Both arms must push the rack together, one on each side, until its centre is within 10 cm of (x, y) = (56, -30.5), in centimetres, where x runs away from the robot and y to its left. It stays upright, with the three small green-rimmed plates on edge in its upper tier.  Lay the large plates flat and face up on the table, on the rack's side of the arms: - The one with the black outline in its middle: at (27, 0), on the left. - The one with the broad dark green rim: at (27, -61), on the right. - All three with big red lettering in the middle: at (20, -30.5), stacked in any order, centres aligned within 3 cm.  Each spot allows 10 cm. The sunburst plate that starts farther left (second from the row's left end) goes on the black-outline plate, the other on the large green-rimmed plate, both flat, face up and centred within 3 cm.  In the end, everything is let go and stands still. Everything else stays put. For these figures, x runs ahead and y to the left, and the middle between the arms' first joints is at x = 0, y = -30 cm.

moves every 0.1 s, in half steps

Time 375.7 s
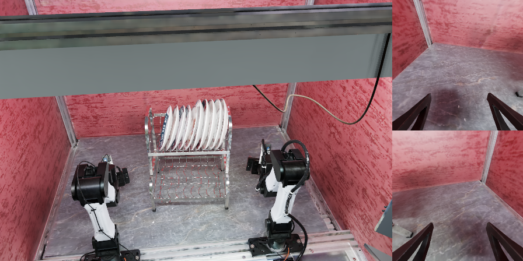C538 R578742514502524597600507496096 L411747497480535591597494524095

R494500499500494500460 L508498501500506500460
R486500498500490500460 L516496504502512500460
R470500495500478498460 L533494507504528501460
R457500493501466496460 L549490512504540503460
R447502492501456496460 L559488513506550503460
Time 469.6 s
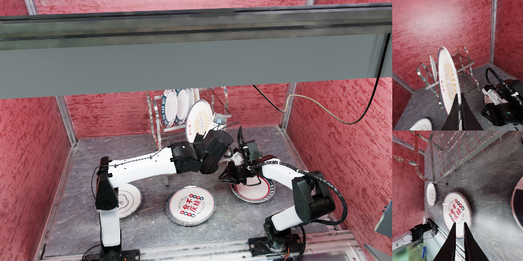C538 R529735475432567531572568513015 L516664462506515599595529490005

R487450534524506491500 L438562468492492513496
R486448536524506491500 L436564470490494515496
R488448539522506491500 L435566474490494515496
R488446539521506493500 L431572475489494517496
R488444539524508491500 L429574477487494518496
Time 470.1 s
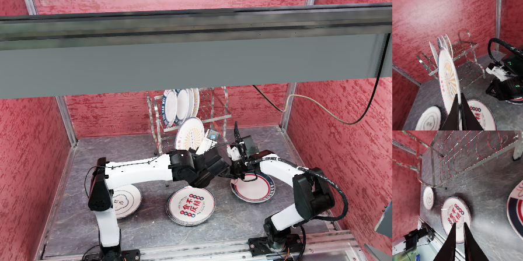C538 R528732479438570536577562515015 L508679457501523597592539490005

R486440538526508490500 L431572477487494518496
R486438538526510490500 L430572479487494518496
R487432543528512488500 L428572481487494520496
R487426545530514486500 L424570482486494522496
R487424547530514486500 L425566484486494522496
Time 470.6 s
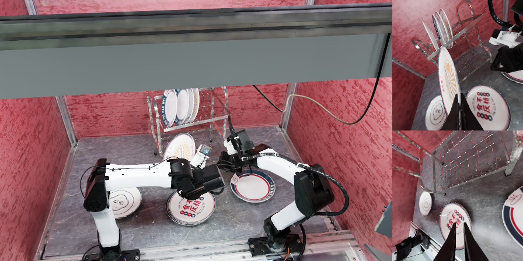C538 R526725483446571545583553517015 L498695454495532595586549488005

R486414549533516485500 L423566488488494523496
R486408550537518481500 L422566492488496524496
R486406549537518481500 L424562492488496524496
R486398549539518482500 L423560498488496524496
R486392549540520480500 L423560502488496526496
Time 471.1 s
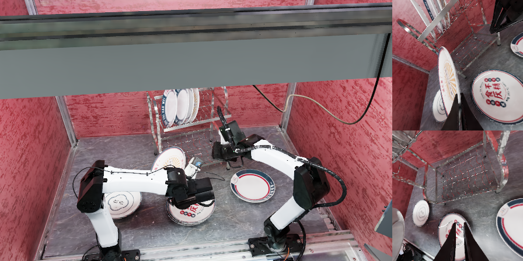C538 R522714490458569558590539518015 L488709453488540591580559485005

R487390547542518480500 L425558503488496526496
R485388542542520480500 L424556505488498526496
R488388539542520480500 L424556507488498528496
R488388537541520482500 L422556506488498528496
R489382535541522482500 L422554508487500530496
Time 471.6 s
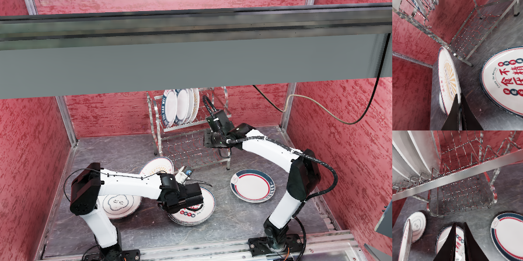C538 R517698496471562573596523517015 L475722455479546586571568481005

R489378531541522482500 L422554510487500530496
R490380527541522484500 L424552510487500530496
R487380520540520488500 L425548515487502530496
R485382516538520490500 L425548515487502530496
R480378513537518494500 L423546516487502530496
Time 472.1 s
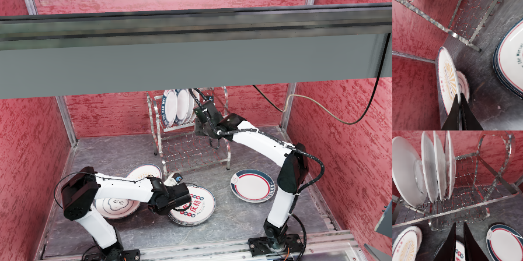C538 R511682500483549585599511513015 L460733458469550581559577475005

R481388517535518495500 L423544516489500531496
R487400520533520497500 L421544516490500529496
R488408524529520498500 L419544516490498529496
R494428515524516500500 L442528509493500521496
R500450526518514501500 L446530508493500519496
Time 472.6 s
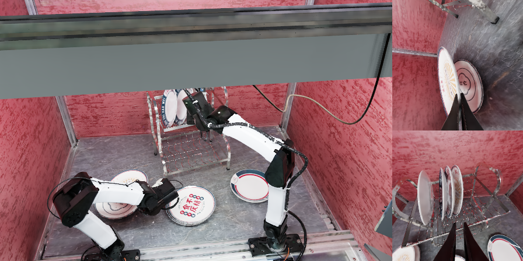C538 R507671505491539592600506507015 L446742461458551576549583471005

R505466535514514502500 L446534508495498519496
R503470545511516506500 L436540506493494519496
R505470543511516506500 L445532504493496517496
R508466528511512508500 L465530503496500514496
R509460509513508508500 L478532499498502510496
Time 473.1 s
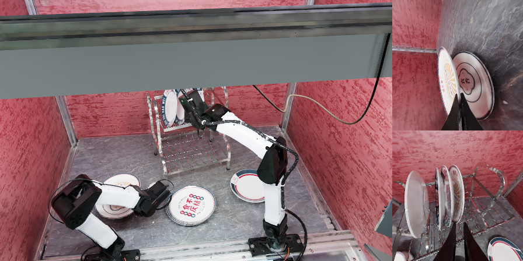C538 R505673512497539592600503502015 L437749463452550572542585469005

R510456502513506508500 L484534496499500508496
R510454502513506510500 L485530494499500506496
R510454502513506510500 L485522494
R508454501513506510500 L483520493501498504496
R508458501513506508500 L483520491501498506496
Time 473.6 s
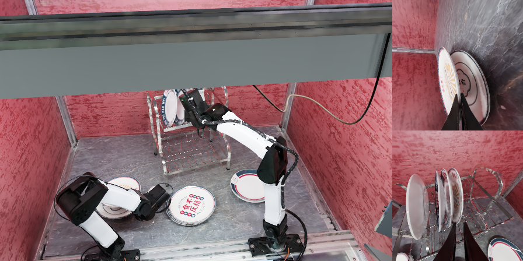C538 R506671512497537593600504501015 L436754463452550572541585468005

R506466501509504507500 L483522491499496506496
R504480499505502505500 L481518491499496506496
R502486498 L483512491
R500494498 L483506491
R500496498 L483504489
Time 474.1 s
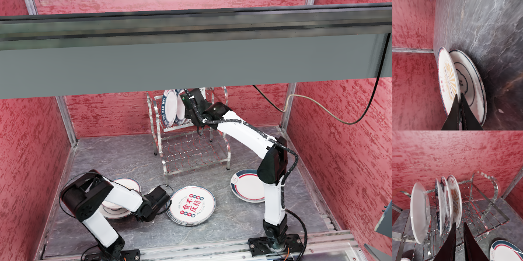C538 R506668512498534594600506499015 L436756463451550571540586467005

R500498498 L481504489
L481504489
L481504489
L485502492
L491498495
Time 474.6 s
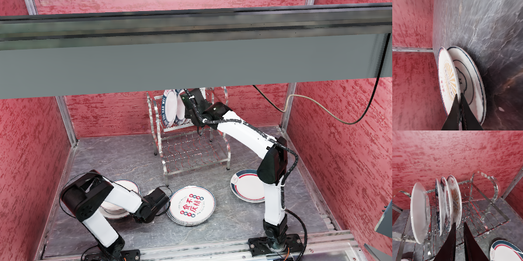C538 R506668512498534594600506499015 L435757462450551570539586466005

L494494499
L494494499
L494494499
L496498499
L496498499
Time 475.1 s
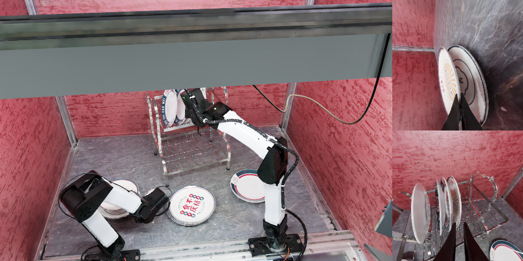C538 R507667512498534594600507499015 L434757462450549571539586468005

hold
hold
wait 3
R501504504500502500507 L500504498
R503508509500502498507 L502506498
R502508512 L503506496
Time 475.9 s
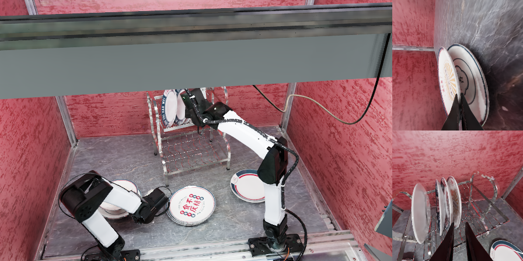C538 R507667512498534594600507500021 L434757461449549571539586468005

R505512517498504498500 L502508498
R505516521496506497500 L503510496
R503518521497506495500 L503510496
R499520522497504495500 L506510499
R496530526495504493500 L506510499
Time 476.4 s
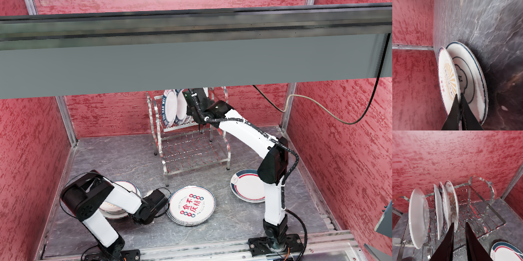C538 R508665514499532595600509498021 L433758461448549570539586468005

R494536527495504493500 L506510499
R491536529495504493500 L506510499
R490532529495504493500 L508508499
R488530528495504495500 L508508499
R488528528497504495500 L508508499
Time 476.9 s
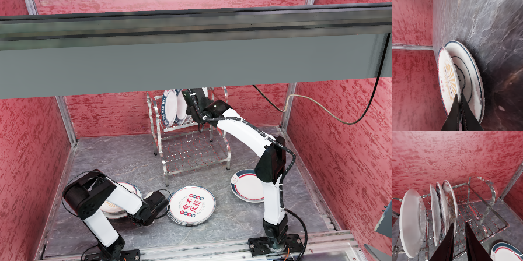C538 R509667517502533594600508495021 L433759460448549570539586468005

R491532529495504495500 L508510499
R492532527495504493500 L508510499
R491532529495506495500 L508510501
R491532529495504495500 L506508501
R494532527495504493500 L506508501
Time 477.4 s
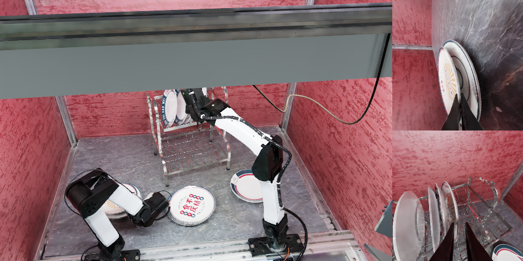C538 R508668520504533594600508494021 L433761460448549570539586468005

R496534528495506493500 L506508501
R493534529495506495500 L506510501
R491534529495504495500 L506510501
R494532523495504493500 L508508503
R495530517495504493500 L508504503
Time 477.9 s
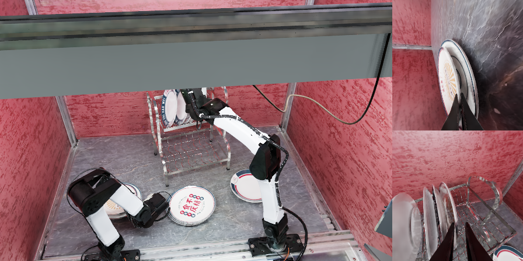C538 R509669523505533594599507492021 L433762460448549570539586468005

R494528515495502495500 L508502503
R494528513495502495500 L506502501
R494530513495502495500 L506502501
R494528511495502495500 L506502501
R497518508 L504502501
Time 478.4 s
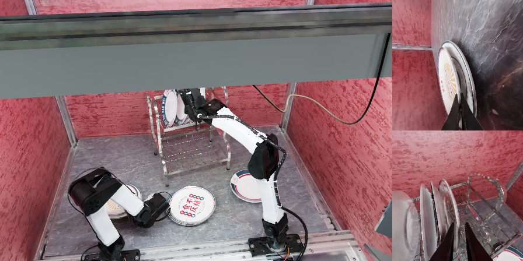C538 R508672524507535593599505491021 L434762460449549570539586468005

R500508502
hold
hold
hold
R500496500502500500479 L498500498500500500514
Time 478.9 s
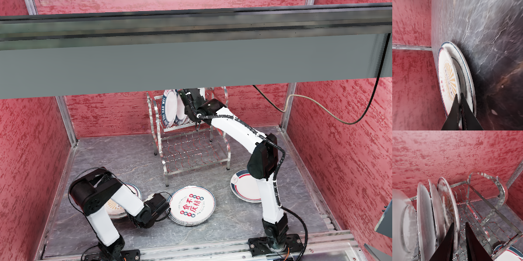C538 R508673524507536593599505491014 L434762460449549570539586468006

R500496502502502498479 L495500495500498502511
R504480503506504499493 L494498489500498500508
R510466503512506500500 L497504481495498495500
R520442501520508503500 L503496470497500493500
R532420501525510506500 L508488463497502493500
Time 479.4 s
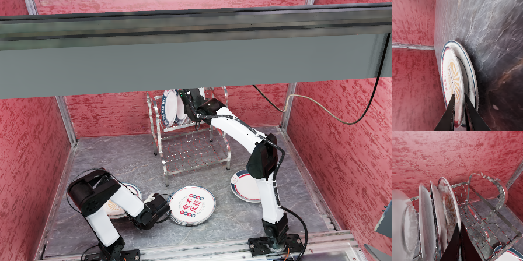C538 R508672525507535594600504491005 L434760458449546572539588471015

R541398494531508509496 L511482457499502492500
R551378486534506513496 L509478457497500493500
R566366466534498517496 L511466457497498495500
R574358451533492519496 L513454455494498497500
R577378433526482516496 L512438459494498499500
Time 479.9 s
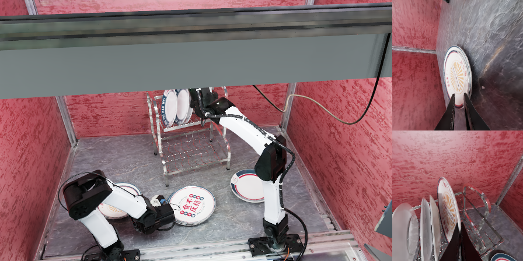C538 R515660522506525597599507493005 L441753452455546577541587472015

R568404424518474513496 L508428463494498501500
R554434427513472508496 L499432467491496503500
R545456428507466505496 L492430474491494505500
R543470430504462503496 L487428482489494504500
R543478430504462503496 L486428486490496502500
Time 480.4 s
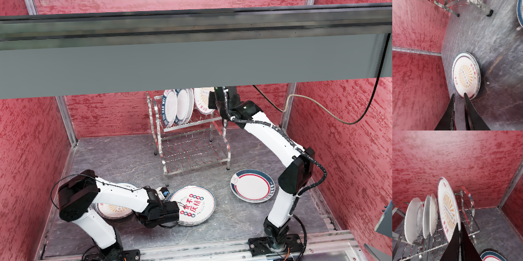C538 R527653510491523597599509507005 L445740450458545579543586474015

R548480424503458505496 L484452485489496504500
R550484423503452505496 L482478485487498508500
R543486430503454505496 L482498485486498510500
R541492433503454505496 L486502486487498506500
R536500437503454507496 L490502488487498504500
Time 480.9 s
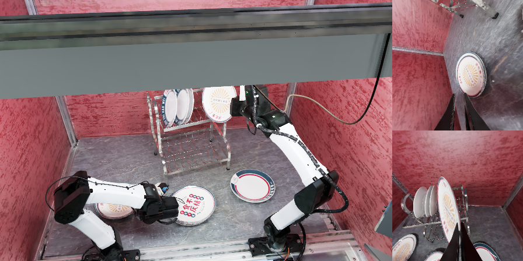C538 R543654498471526592596512526005 L444734450457545578543587474015

R540510439501454506496 L492504489490498502500
R541516442498460510496 L494504489490498500500
R537518445496466514496 L495504491492498499500
R530520450496470516496 L499504494494498499500
R527532456489478519496 L500502498
